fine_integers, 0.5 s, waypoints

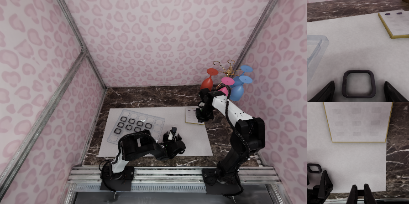R 308 -221 120, -4 9 -100, -13 -99 -8, 12. L 255 -44 15, 87 -17 -46, -20 -98 -2, 75. Camera -117 36 887, 60 6 -79, 4 -100 -5
30796,-22068,11958,-30506,2013,692,1237,25531,-4364,1537,25924,-2757,15841,7490

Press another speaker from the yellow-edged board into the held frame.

30825,-22056,11985,-30503,2011,677,0,25531,-4364,1537,25924,-2757,15841,372
